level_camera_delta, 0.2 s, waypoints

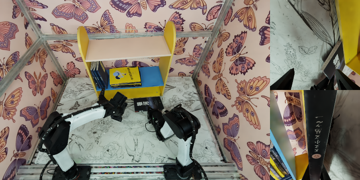R 91 838 515, -23 32 92, 4 95 -32, 14. L -96 785 467, 19 87 46, 33 -50 80, 76. Camera 882, -1 77 64, 100 1 0

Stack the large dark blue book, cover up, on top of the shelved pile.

R500497496498500499493 L498501500499499501499
